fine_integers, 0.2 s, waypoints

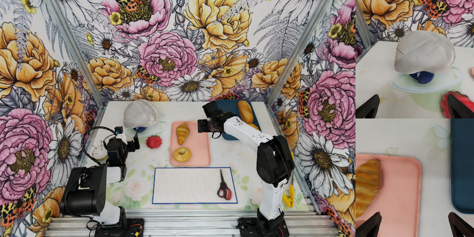R 454 -114 119, 54 4 -84, 4 -100 -2, 92. L 399 319 120, 96 1 -27, 3 -100 6, 93. Camera -131 53 886, 65 0 -76, 0 -100 -1
45366,-11370,11859,-29845,-560,-8721,9196,39855,31930,12005,24747,885,18792,9292

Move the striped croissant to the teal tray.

45287,-5553,10027,-29670,-391,-9845,9294,39857,31924,12013,24745,878,18792,9300
